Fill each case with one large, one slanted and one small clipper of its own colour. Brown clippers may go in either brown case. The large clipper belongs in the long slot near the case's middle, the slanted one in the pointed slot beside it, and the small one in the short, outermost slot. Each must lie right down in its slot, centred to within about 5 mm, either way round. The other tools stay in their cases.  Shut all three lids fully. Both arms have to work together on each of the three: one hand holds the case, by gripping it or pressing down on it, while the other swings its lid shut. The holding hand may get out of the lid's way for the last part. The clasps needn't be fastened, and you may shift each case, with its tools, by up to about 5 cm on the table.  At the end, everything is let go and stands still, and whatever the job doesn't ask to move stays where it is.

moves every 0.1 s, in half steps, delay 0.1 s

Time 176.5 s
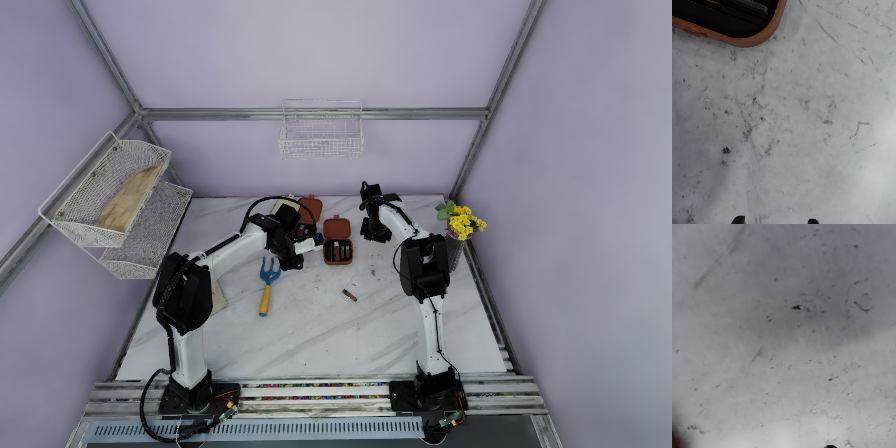C551 R534708401503597523597503475023 L470701372529595511533500405027

R495460501509498505500 L562494470495562492500
R495460501509498505500 L562494467495564492500
R495464501509498505500 L562496467495564490500
R496478500 L562496467495562490500
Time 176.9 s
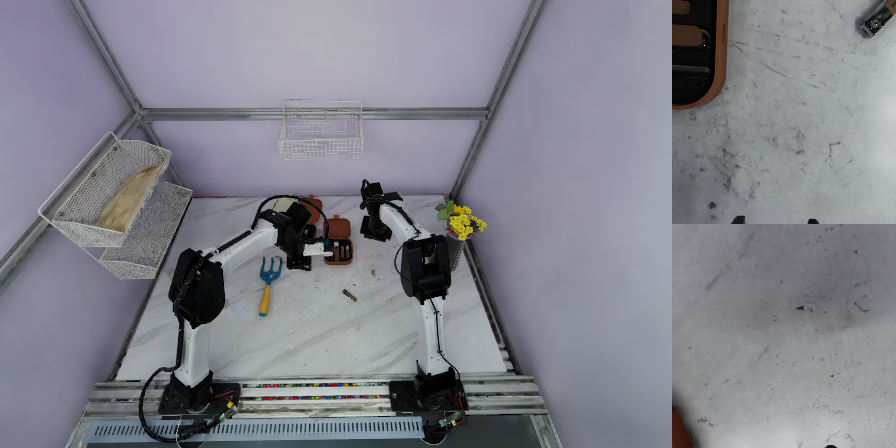C551 R533705401502597525597505475023 L479701371533594501505499400027

R498496499 L561500464496562488500
R499510497 L560502462494562487500
R501512498 L560506462495562485500
R500508500 L559508461493560484500
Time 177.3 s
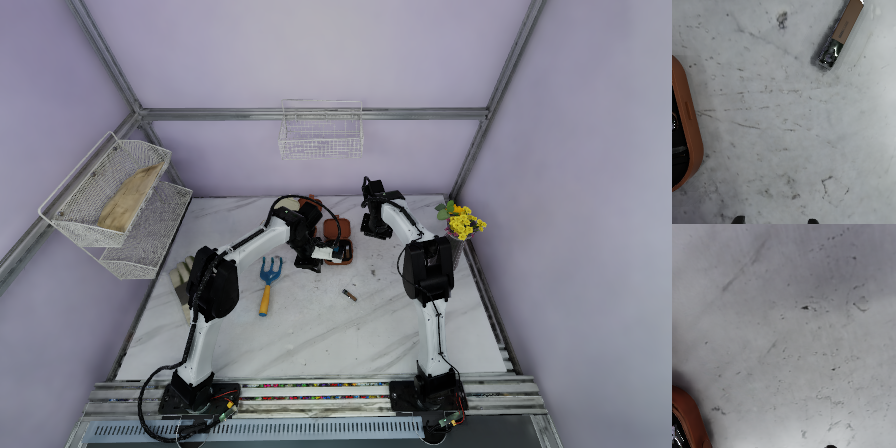C551 R533702401500596527597507475023 L488703369536593491478500402027

R501504503 L542504465494546487500
R499504502 L539502465494540487500
R500506500 L536498468494538487500
R500504500 L538498472494536487500
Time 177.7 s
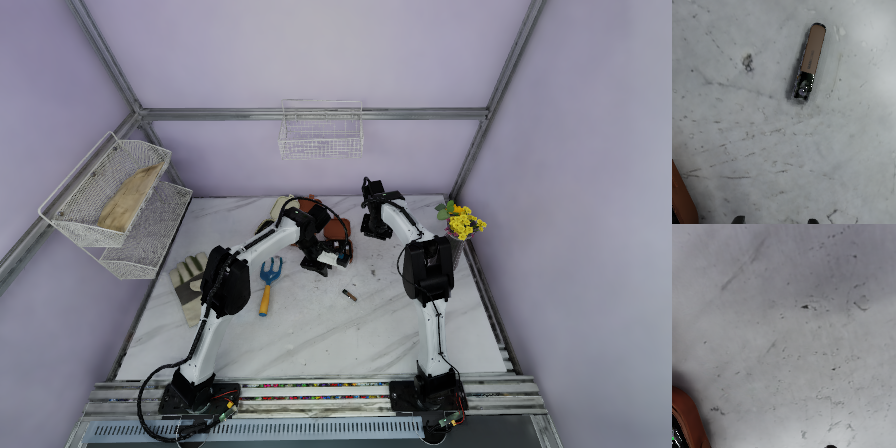C551 R533702401500596527597507475023 L494705366538591483458501409027

R502504501 L531498472495530490500
R502504501 L526500469492526493500
R500504500 L523498469492524493500
R500504500 L526498472493522491500
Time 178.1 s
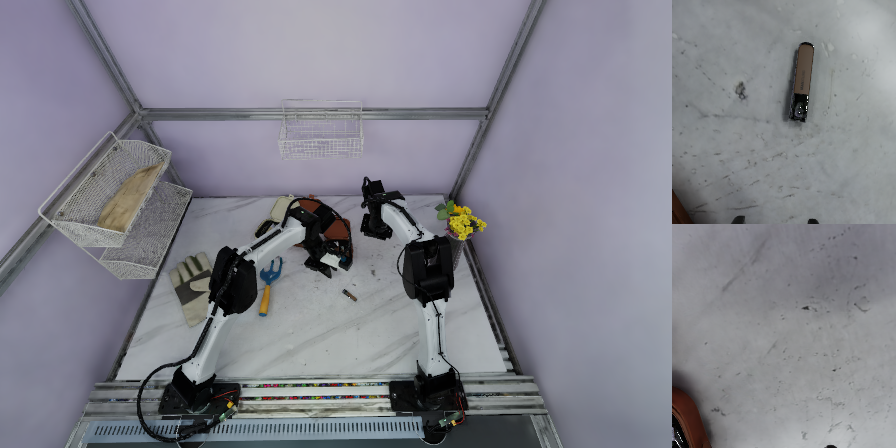C551 R533702401500596527597507475023 L498706366539590479447503415027

R500504500 L525500470492520490500
R500504500 L524498472491520492500
R500504500 L524498475493520491500
R500504500 L519496476492516493500
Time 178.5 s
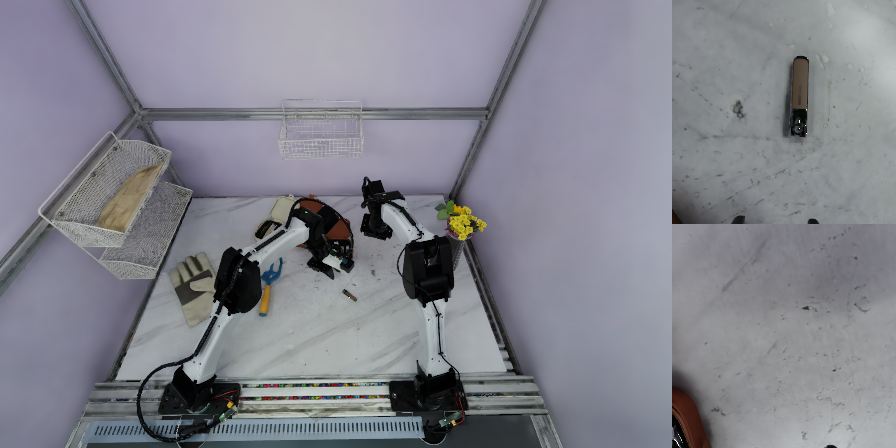C551 R533702401500596527597507475023 L500707365539589476441504419028

R500504500 L512496472491512495500
R500504500 L510494476490508497500
R500504500 L510494476492506498500
L511494478492506498500
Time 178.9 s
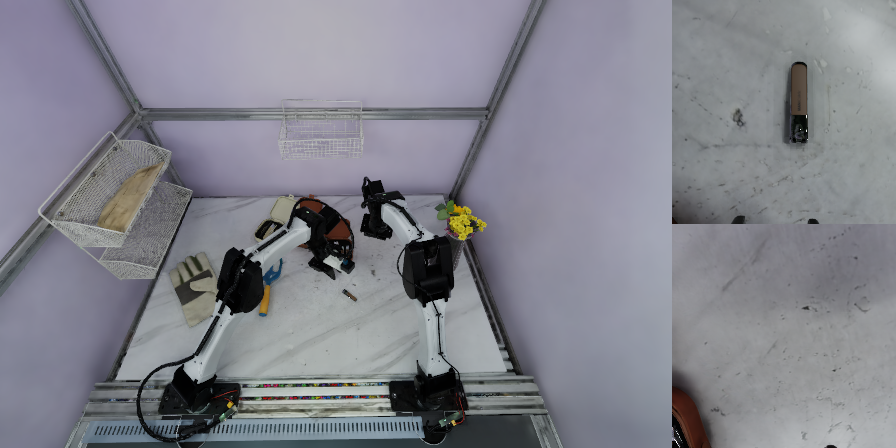C551 R533702401500596527597507475023 L501707364539588474438505421028

L511494478493506496500
L510496480493506496500
L505498487495504497500
L501498494
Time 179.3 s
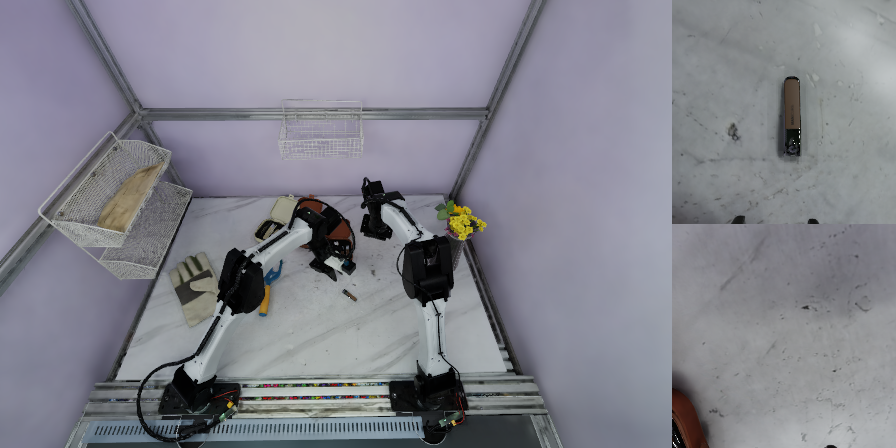C551 R533703401500596527597506475023 L502706362540587471437504423028

hold
hold
hold
hold
